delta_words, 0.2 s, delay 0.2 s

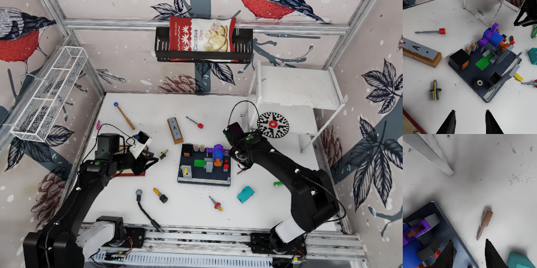R 175 831 415, 17 93 32, 80 7 -60, 35. L -186 761 379, 70 58 42, 62 -20 -76, 31. Camera 932, 0 84 54, 100 0 0

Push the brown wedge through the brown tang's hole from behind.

R right 14 down 22 near 17 tipnear 6 cw 6 tipleft 1 open 1 L right 0 tipaway 0 close 1
